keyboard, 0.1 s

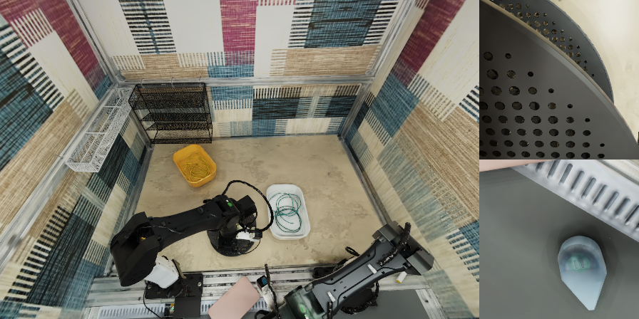R 96 764 1, -12 99 -9, 85 15 50, 77. L -51 785 244, 0 100 -5, -5 -5 -100, 76. Camera 869, -2 78 63, 100 2 0

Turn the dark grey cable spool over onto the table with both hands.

R> f2 s3 q1 x1 L> x39
